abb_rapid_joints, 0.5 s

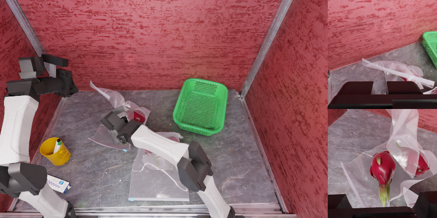R joints 57 124 113 -39 20 20, 335 123 129, 62 31 -72, 48 -88 3, 40. L joints 7 98 116 -54 24 16, 441 301 327, 78 -31 -55, -37 -93 0, 0. Camera -119 -61 886, 64 -1 -77, 0 -100 1
T_ROB_R: MoveAbsJ [56.7,124.5,113.4,-39.4,20.1,20.1], vmax, fine, tool0;
T_ROB_R: g_MoveTo 40.3;
T_ROB_L: MoveAbsJ [6.9,98.4,115.6,-54.0,23.6,16.4], vmax, fine, tool0;
T_ROB_L: g_MoveTo 0.0;

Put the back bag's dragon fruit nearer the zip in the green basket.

T_ROB_R: MoveAbsJ [54.0,141.5,134.4,-46.2,19.5,14.2], vmax, fine, tool0;
T_ROB_R: g_MoveTo 40.0;
